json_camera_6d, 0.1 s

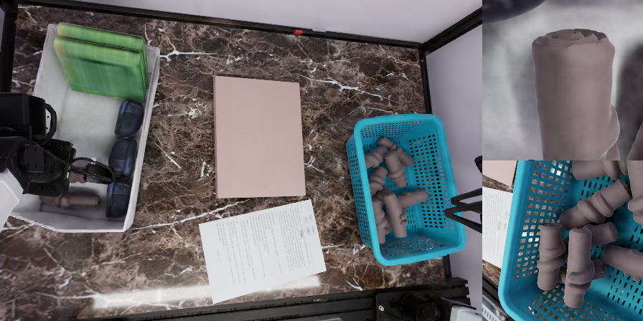R 458 100 611, -69 4 72, 69 -26 67, 66. L -373 18 594, -27 8 96, -14 98 -12, 37. Camera 702, 22 -13 -97
{"right": {"position": [0.458, 0.100, 0.611], "rotation": [-0.219, -0.964, -0.150, 0.691, -0.262, 0.674], "gripper": 0.066}, "left": {"position": [-0.373, 0.018, 0.594], "rotation": [0.952, 0.167, 0.257, -0.139, 0.983, -0.123], "gripper": 0.037}}

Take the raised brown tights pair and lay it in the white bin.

{"right": {"position": [0.470, 0.111, 0.619], "rotation": [-0.240, -0.966, -0.092, 0.692, -0.236, 0.682], "gripper": 0.066}, "left": {"position": [-0.380, 0.033, 0.600], "rotation": [0.956, 0.151, 0.253, -0.111, 0.980, -0.163], "gripper": 0.000}}
